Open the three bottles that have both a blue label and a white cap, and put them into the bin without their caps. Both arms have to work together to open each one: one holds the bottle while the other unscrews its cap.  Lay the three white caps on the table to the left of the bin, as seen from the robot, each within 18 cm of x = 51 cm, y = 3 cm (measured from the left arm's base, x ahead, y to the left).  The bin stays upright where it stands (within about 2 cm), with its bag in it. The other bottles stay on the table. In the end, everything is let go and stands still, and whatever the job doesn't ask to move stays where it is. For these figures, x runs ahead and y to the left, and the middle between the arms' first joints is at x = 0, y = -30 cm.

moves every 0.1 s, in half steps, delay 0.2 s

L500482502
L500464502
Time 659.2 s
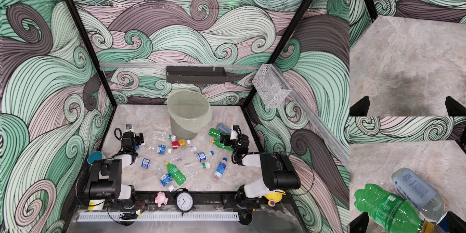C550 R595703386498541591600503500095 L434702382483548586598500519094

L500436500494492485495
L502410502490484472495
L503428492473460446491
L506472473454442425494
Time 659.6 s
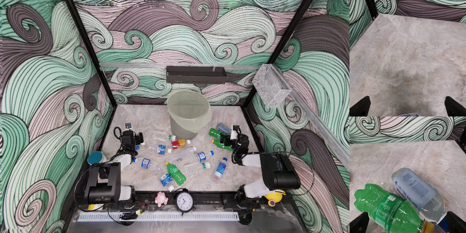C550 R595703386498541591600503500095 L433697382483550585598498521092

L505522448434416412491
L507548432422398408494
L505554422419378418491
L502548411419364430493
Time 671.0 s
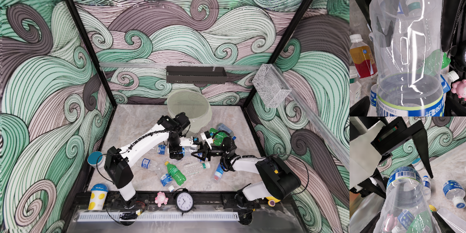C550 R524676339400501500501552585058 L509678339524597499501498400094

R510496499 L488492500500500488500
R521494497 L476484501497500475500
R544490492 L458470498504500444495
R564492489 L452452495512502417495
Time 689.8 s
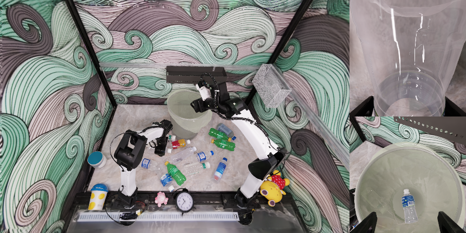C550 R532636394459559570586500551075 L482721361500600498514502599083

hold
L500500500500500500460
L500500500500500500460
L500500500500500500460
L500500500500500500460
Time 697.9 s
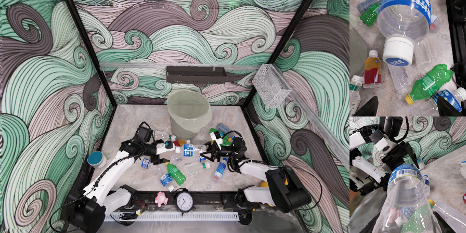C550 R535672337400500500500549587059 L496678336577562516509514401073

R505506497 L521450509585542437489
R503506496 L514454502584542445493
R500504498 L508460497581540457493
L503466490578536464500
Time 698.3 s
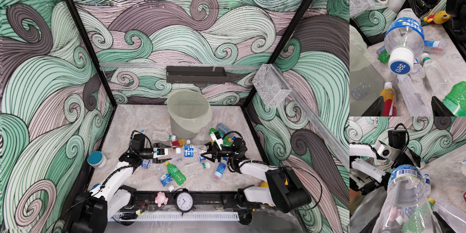C550 R536673337400500499499550587059 L499678338595525516505542409059

L500468488568530475500
L496474485557522482500
L496480487540514487500
L495492489525508493500
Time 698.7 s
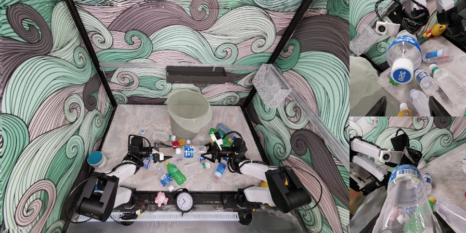C550 R536673337400500499499551586059 L500675338600505505501566424054

L497500494513504496500
L496504497506502499500
L496508499
L496512501
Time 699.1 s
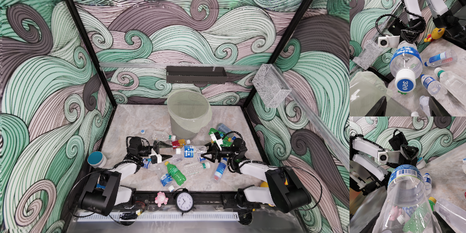C550 R536673337400500499499551586059 L500672336600501500500575434054

L496512501
L498510500
L498504500
hold
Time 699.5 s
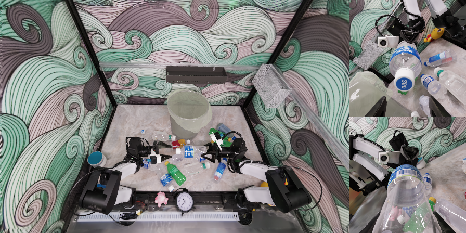C550 R536673337400500499499551586059 L499673336600501500500575434054

hold
hold
L510496499498498500493
L518492501496496499493
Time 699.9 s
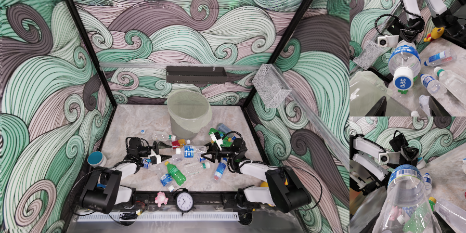C550 R536673337400500499499551586059 L499674336600501500500576435054

L535488499496496501500
L549484499494494501500
L548484505496494501500
L540484514498492502500
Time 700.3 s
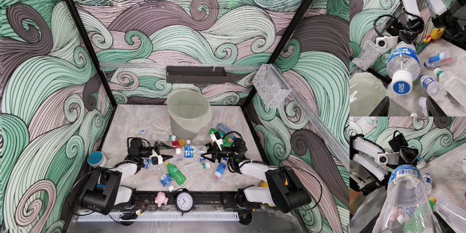C550 R536673337400500499499551586059 L502673335600501500499575434048

L526486516498492500500
R497500495 L519488509
R493500493 L516488502
R493500491 L516488500
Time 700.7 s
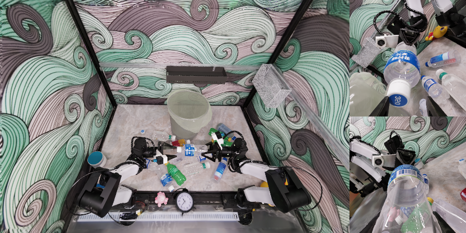C550 R537673338400500502502551586059 L506673337600502504501574433048

R493500491 L516488498
R493500491 L517488496
R493500491 L517488496500504500460
R493500491 L517488496500504500460
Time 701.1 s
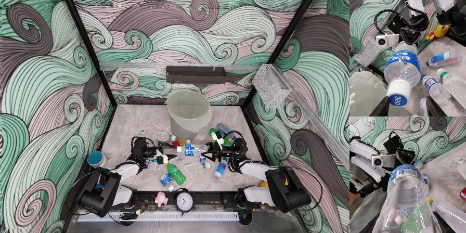C550 R537673338400500502502551586059 L506673337600502505502574433048

R493494491 L515494492496506501473
R491494489502494500490 L516494490498508500494
R489494488502494500490 L516490490500508500500
R489494488502494500490 L516490490500508500500
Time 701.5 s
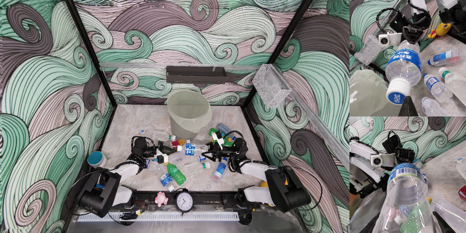C550 R538674339400501503503552585059 L506673338600502507503574433001

R489494488502494500490 L516490490500508500500
R489494488502494500490 L514490490484506498500
R489494488504494501490 L514488490466506497500
R489494488504494501490 L512488489426506496500
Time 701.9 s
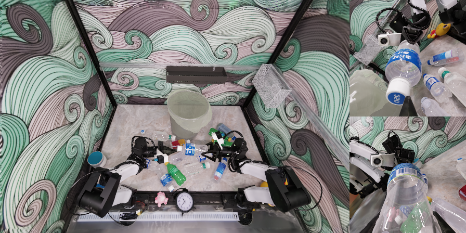C550 R538674339400501503503552585059 L506673338600502507503574432000

R489494488504494501490 L510488489394506495500
R489494488504494501490 L508488489364504493500
R489494488504494501490 L505488491348504493500
R489494488504494501490 L505488491338504491500
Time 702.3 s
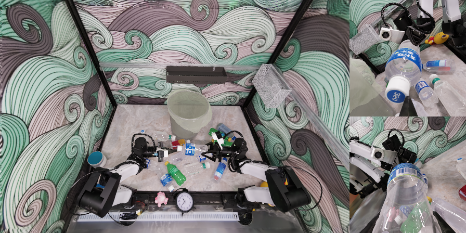C550 R538674339400501503503552585059 L506673338600503506504547412000

R489494488504494501490 L503488492331504493500
R489494488504494501490 L501488494329502492500
R491494489504494501490 L497488495329500492500
R491494489504494501490 L493488495329500492500
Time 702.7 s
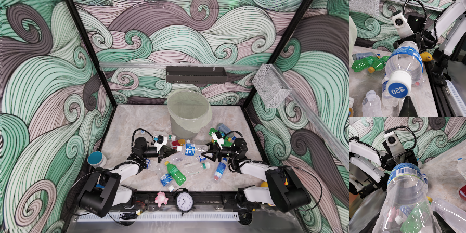C550 R538674339400501503503552585059 L506673337600503505505473404000

R493494491504494501490 L488488496331500495500
R495494493 L478488495341500494500
R498494498 L466488495349498495500
R503494505 L462490495379500495500
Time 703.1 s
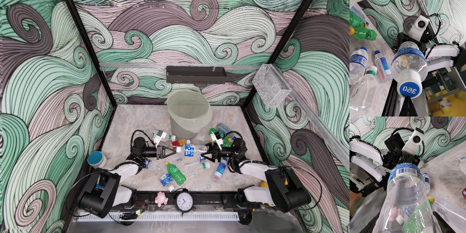C550 R536674337400501500500552585059 L504673337600503503504411455000

R505494507 L465494489404502497500
R505496505 L482498487438506497500
R503498505 L492496487464506499500
R503502505 L499496490482504499500
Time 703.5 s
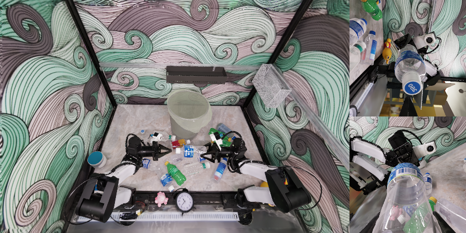C550 R536673336400500498499551586059 L498672337600502505502401510000

R501502504 L499496494490502499500
R502502502 L501494496
L501494496
L500494498
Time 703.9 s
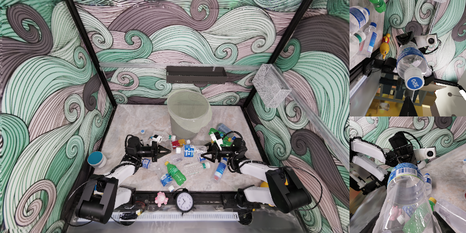C550 R536673336400500499499550586059 L498672336600502503501402522000

L500494498
L500496498
hold
hold
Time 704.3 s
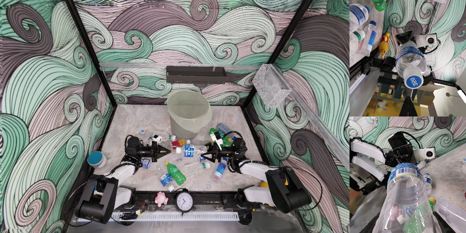C550 R536673337400500499499551586059 L498672336600502503501403523000

hold
hold
L500500500518500501514
L500500500534502501514
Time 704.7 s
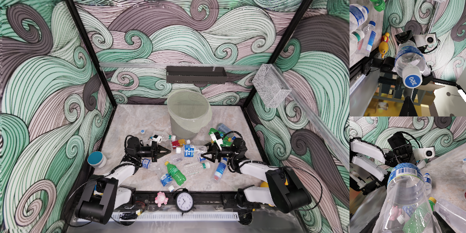C550 R536673337400500499499551586059 L498671336600501503501403522000

L502498502574502502526
L502496502609504501516
L501496504637504503523
L503494506655506501515
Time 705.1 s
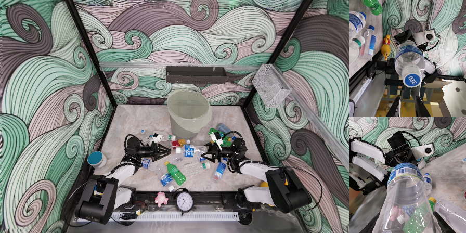C550 R536673337400500499499551586059 L498671336600501502501400503025

L505494507665506503514
L505492509669506501507
L509492509673506502500
L513494508673506502500
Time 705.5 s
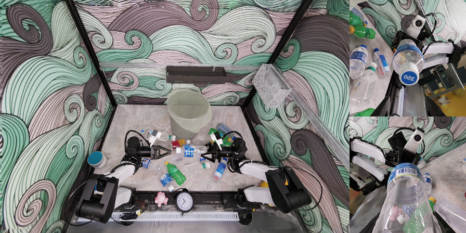C550 R536673337400500499499551586059 L498671336600502501502422438048

L517496506673506504500
L519498507673506504500
L527500508661504502500
L533500509651502503500
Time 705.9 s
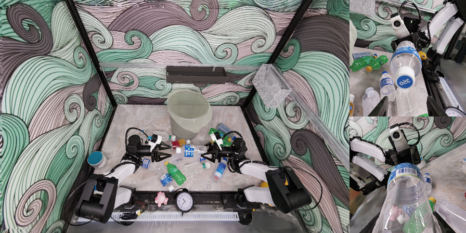C550 R536673337400500499499551586059 L499671336600502499499491400049

L543500510615500502500
L548500515581498501500
L540502518548496501500
L530498518528494502500
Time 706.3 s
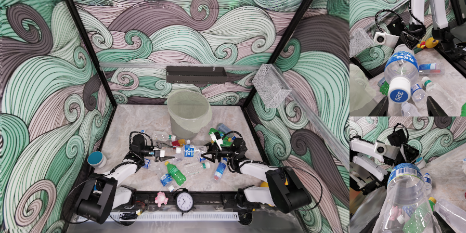C550 R536673337400500499499551586059 L504671335600504497496555417049

R495500495 L523496509514498500500
R493500493 L520496503508502501500
R491502491 L518494501
R491502491 L519496497502506500500
